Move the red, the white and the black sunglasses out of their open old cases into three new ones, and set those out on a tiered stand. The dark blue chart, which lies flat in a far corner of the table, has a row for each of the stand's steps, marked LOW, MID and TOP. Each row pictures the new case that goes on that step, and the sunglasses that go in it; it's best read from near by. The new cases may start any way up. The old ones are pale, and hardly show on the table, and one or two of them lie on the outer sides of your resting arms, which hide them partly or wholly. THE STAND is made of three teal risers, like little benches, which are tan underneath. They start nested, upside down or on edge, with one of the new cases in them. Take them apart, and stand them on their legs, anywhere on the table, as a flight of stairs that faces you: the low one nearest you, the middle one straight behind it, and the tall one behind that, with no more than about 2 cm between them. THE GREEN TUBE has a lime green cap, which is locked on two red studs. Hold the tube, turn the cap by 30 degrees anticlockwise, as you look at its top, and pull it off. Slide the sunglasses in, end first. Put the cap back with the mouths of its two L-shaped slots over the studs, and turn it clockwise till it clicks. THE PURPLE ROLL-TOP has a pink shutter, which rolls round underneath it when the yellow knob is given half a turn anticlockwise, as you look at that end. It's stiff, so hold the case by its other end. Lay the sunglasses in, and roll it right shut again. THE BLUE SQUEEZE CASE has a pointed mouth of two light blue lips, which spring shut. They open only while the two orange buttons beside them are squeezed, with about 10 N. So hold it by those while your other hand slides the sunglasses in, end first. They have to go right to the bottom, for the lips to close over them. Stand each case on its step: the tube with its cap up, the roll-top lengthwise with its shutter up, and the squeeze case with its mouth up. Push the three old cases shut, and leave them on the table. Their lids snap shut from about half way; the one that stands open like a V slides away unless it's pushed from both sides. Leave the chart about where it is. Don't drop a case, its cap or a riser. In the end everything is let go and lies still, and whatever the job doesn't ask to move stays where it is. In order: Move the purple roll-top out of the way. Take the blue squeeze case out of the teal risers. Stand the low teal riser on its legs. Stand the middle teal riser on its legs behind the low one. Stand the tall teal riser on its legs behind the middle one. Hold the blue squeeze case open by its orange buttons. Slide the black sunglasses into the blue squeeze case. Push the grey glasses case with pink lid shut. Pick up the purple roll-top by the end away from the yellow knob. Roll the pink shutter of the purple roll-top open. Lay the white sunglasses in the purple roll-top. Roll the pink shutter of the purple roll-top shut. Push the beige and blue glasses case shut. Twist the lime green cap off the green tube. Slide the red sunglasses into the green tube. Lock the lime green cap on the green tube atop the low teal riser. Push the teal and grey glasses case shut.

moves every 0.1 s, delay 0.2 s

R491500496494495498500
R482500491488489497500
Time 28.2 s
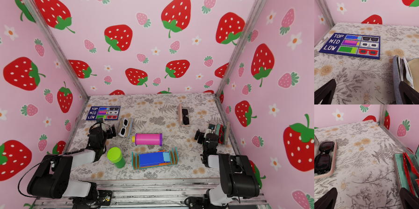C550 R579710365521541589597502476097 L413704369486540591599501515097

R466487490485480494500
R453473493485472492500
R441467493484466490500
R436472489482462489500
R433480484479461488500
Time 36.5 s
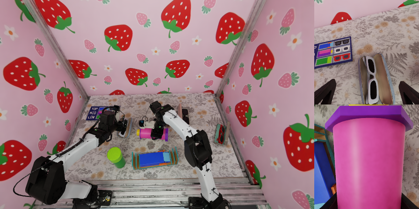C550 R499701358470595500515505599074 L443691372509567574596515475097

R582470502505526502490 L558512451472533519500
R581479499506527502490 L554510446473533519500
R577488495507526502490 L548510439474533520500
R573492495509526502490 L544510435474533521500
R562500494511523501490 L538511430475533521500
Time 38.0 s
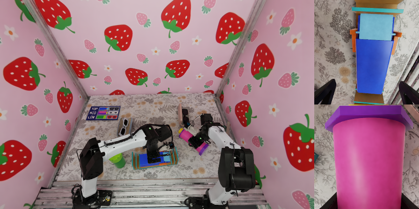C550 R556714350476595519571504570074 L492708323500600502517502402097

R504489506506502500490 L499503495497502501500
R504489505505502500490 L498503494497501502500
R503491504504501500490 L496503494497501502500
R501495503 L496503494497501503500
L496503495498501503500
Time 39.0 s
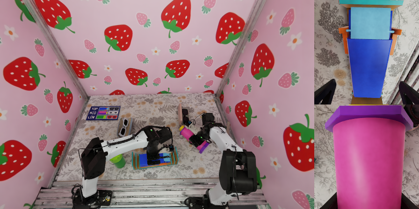C550 R557712351477594524573501569074 L493709322500600500515500401097

hold
R500507502501500500490
R501513504502500501490
R501516504
R501519500
R499519499
R498518497
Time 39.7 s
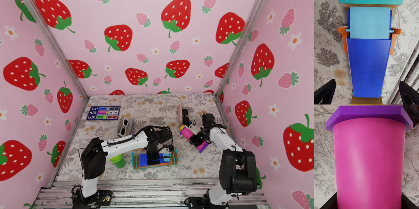C550 R558714353477594527573499568074 L493709322500600500515500401097

R498517497
R498517498
R498517497497500501490
R498518495497500501490
R498515495497500501490
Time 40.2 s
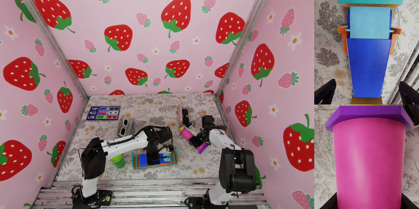C550 R558717353477593527573498568074 L492709322500600500515500401097

R498513495497500501490
R498510496497500501490
R498509497497500501490
R498510496497500501490
R498509496497500501490
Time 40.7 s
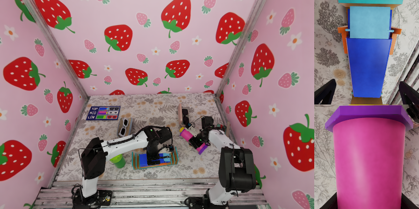C550 R558719352477594527573499568074 L492709322500600500515500401097

R498508496
R498505497
R499502498
hold
hold
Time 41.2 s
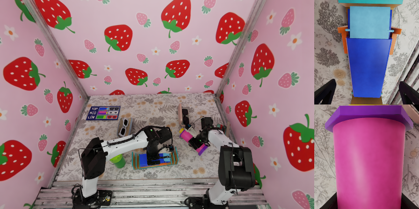C550 R558721351477594525573500568074 L493709322500600500515500401097

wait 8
R499501499500499501524
R499501499500499501524
R499501499500499501521
R502499501
R503499501
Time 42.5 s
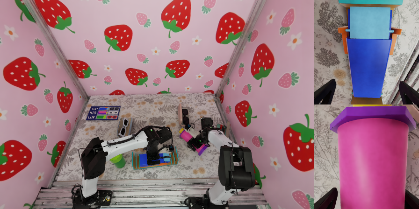C550 R556721351474593525573502568096 L493709322500600500515500401097

R503499501
R503499501
R503499501
R503499501
R502499501
R503495498499500498500 L502510501501500499500
R504490495498500499500 L504520502502501498500
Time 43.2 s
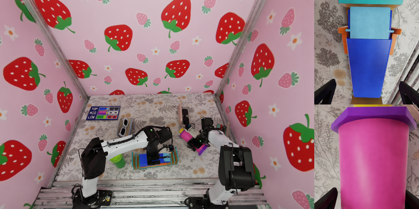C550 R557721351475594525573502568096 L493710322500600500515500401097

R505485493 L503527502
R505481493 L504527503
R504478493 L504525503501501499500
R503475494 L503523502
R502477496 L501521502
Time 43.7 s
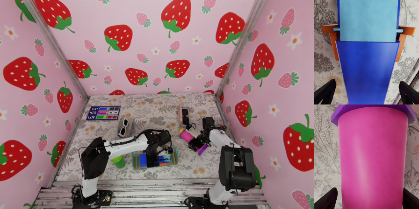C550 R558719349475594521573504568096 L492718321500600500515500401097

R502479497 L500517501
R502481497 L501512501
R502481498 L502508501
R502480499503500500500 L501508501
R502480499503500500500 L500508501
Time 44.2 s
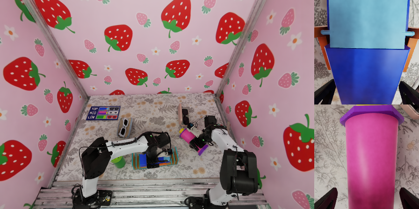C550 R560714348475595521573504568096 L492721321502600501514501401097

R502480499504500500500 L499508500499500503500
R502482500503500500500 L499507500
R501485500503500500500 L500503501
R500487500
R499489500 L501497501
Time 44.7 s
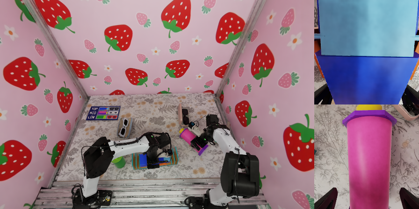C550 R561711348476594522573503568096 L492724321499600500514500401097

R499489500 L501496502
R499489501 L501497501
R499489501 L501498501
R499490501
R499494501
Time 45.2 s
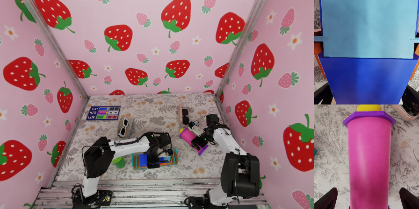C550 R561710348476594523573502568096 L492723321500600500514500401097

R499498500
hold
hold
L500500500500500500460
L500500500500500500460
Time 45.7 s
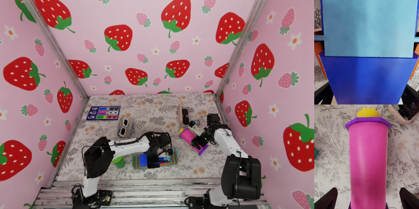C550 R561708348476594525573501568096 L492723321500600500514500401088

L500500500500500500460
L500500500500500500460
L500500500500500500460
L500500500500500500460
L496490497499500501490
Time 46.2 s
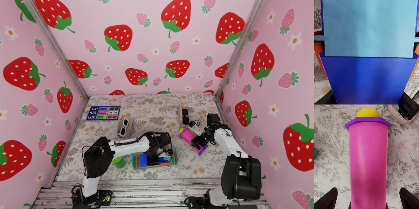C550 R561708348476594525573501568096 L492723321500600500514500401068

L493479495498500503490
L492463495498500503490
L494449496
L496444497
L496441496500500498490
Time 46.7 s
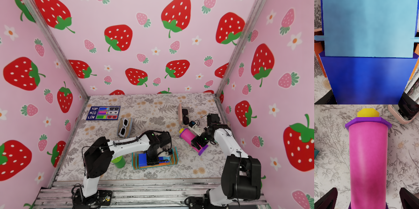C550 R561708348476594525573501568096 L491717321496600498514499401068

L493444492500497496490
L488448488499494494490
R498490494497499499500 L487449492497489491490
R497479488495498498500 L489449499495485488490
R492466485494495495500 L491448518494479484490
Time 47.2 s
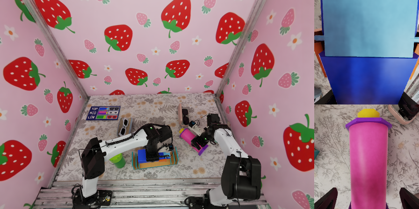C550 R561707347476594523573502568096 L490701320499600497518497402068

R488458482494492491500 L488447535494473481490
R479460477492486486500 L480448552496468481490
R476465473490482481500 L474449559497466481490
R468474468489476477500 L464456561498466483490
R464481466488473473500 L458466560499466485490
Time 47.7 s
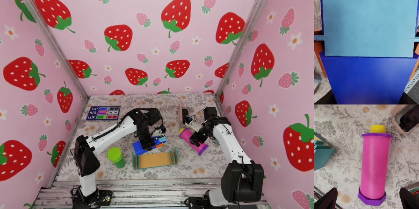C550 R551690344482597518561496580096 L482685340518598498551488415068

R461494467488471472500 L450480553498467489490
R461503470488470470500 L446488549498468491490
R461516473489471470500 L442496541499469494490
R460521476492471471500 L439500537500470495490
R466530479493474474500 L435507526501471498490
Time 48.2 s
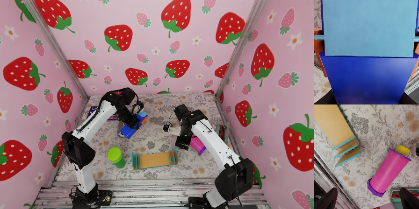C550 R529686334502600508524492597096 L459680359524597505580483442068

R473534483494476477500 L432514518501472501490
R482540490497482482500 L430519506501473505490
R487544495499485485500 L429516499504474507490
R497544496499490488500 L432519491505477509490
R504544496498493489500 L434523486505479510490
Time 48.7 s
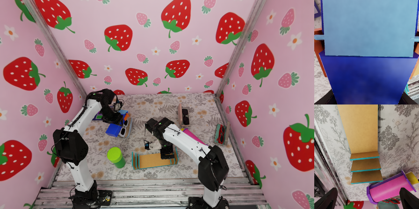C550 R514701325523597504491498600096 L427694362515599503597486480068

R507531499499496491500 L442529484504483510490
R506518501500497493500 L448533484503486509490
R505509502501497495500 L455535487504490508490
R506507501501497495500 L460536490504492507490
R507507500500497494500 L468529493505495505490
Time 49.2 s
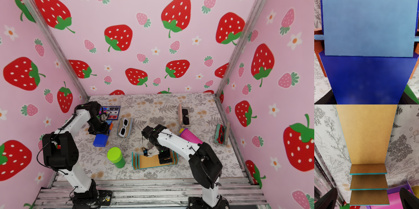C550 R514708325526597503489500599096 L407712350503600496600497500068

R508507499500497494500 L475523496505497504490
R507506498499498494500 L484511502505499502490
R505505498499498496500 L491503504505500502490
R503503499499499497500 L495498505504500501490
R502500499 L496498503503500501490
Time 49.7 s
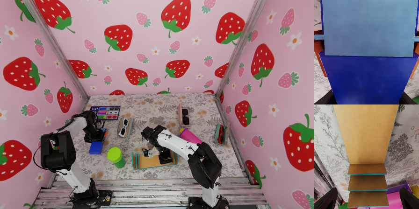C550 R515710325529595504486500599096 L400720347501600497600499504068

L497498501
L497498500
R501499499 L497498500
R500499499 L497498499
L498497499
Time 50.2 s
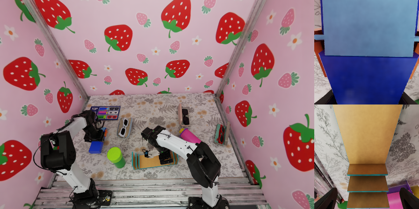C550 R516710325531595504486501599096 L399720348500600498600500504068

L499497500
L500496501
L500496501
L500497501
hold
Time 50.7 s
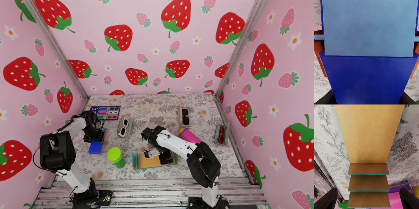C550 R516710324531595504486501599096 L399720348500600499600500504068

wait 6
L500506499497500500490
L500510499495500500490
L500511499495500500490
L500514499495500499490
L500514501496501499490
L500512502497501500490
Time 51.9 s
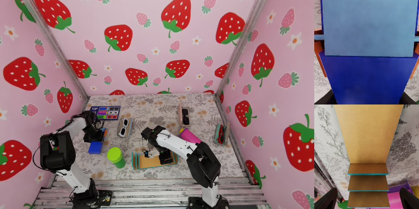C550 R516710325531595504486501599096 L399721348500600497600500504068

L500512502497500500490
L500513502
L501514500497500499490
L501515499496500499490
L501514498496500499490
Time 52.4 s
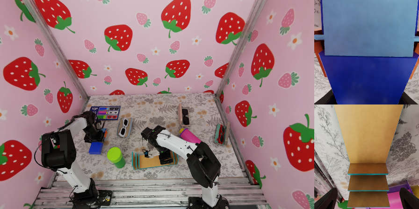C550 R516710325531595504486501599096 L399723348500600497600500503068

L501513497496500499490
L501511497497500499490
L501510496497500499490
L501509496497500499490
L501509496496500499490
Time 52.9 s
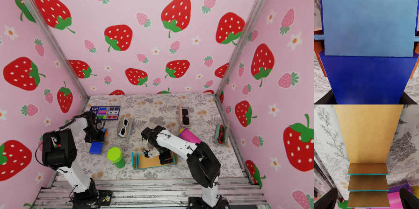C550 R516710325531595504486501599096 L399724349500600497600500503068

L501508497497500500490
L501506497
L501502499
L501502499
L501502499
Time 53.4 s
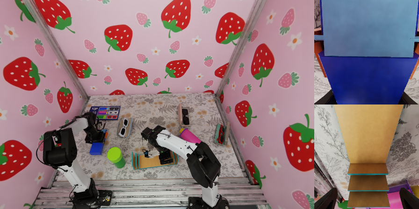C550 R516710325531595504486501599096 L399726348500600495600500503068

L501502499
L500502498
L500502498
L500502498
L500502498
L499502499
L499502498
L499502498
L500502499
L500502499
L500502499499500500530
L499502499499500500530
L499501499499500500526
L501495502
L501493504503500499500
L501493504503500499500
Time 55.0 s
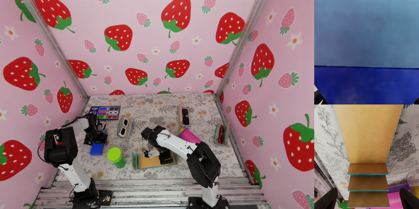C550 R516710325531595504486501599096 L398728347500600491600501503096

L501493504503500499500
L501493504
L501493504
R500506501 L501488502501500499500
R499512502501500501500 L502484499
R501517501 L502481499
R504520499 L502479499
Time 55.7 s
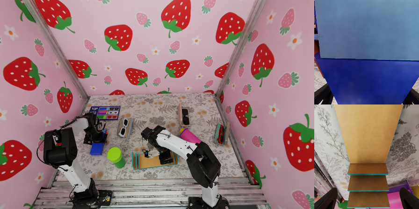C550 R515711325530595505486500599096 L398725347499600493600501503096

R505518499500500499500 L501478499
R504515500 L501478498498500499500
R504514501 L501477501
R506513500 L501477503500500499500
R506511500 L501481502
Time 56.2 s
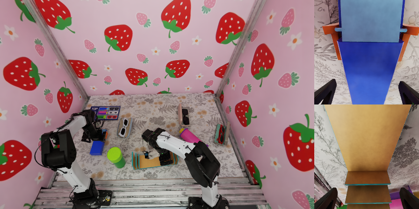C550 R515716325530595505486500599096 L398717348499600494600501503096

R506511500 L502489499
R506512500 L502494498
R508514500 L502497499
R508514500 L501498500
R508514501 L501498501
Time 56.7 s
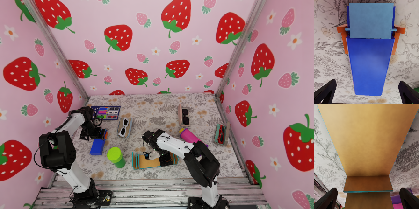C550 R516719324530595505485499599096 L398713348499600494600501503096

R508513502 L501498502
R508511502
R509510501
R510510500499500498500
R511509499
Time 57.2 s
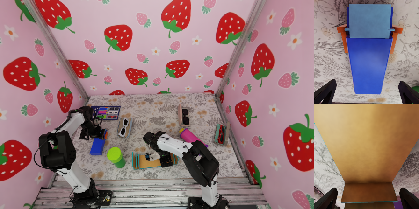C550 R516722324530595505485499599096 L398712349500600494600500503096

R509507500
R508506500
R508505500
R508505500
R508505500
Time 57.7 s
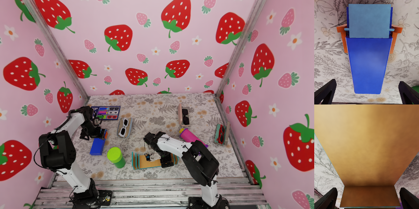C550 R517723324530595505485500599096 L398712349500600494600500503096

R507503500
R504502501
R502501501
hold
hold
